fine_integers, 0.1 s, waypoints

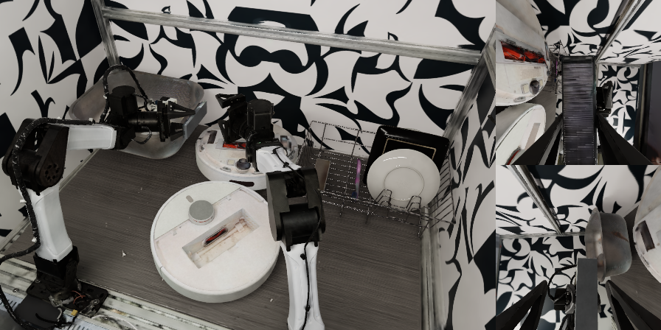R 517 73 275, 54 84 -7, -6 -4 -100, 81. L 467 148 255, 44 -90 -6, 8 -2 100, 44. Camera -285 -271 892, 68 23 -69, 31 -95 0
51680,7319,27453,-15818,4934,-4169,8078,46749,14838,25541,15817,4221,3034,4358

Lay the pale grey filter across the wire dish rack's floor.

52467,7954,26654,-15548,4687,-4417,8202,46627,13810,27431,15606,3899,3618,3300
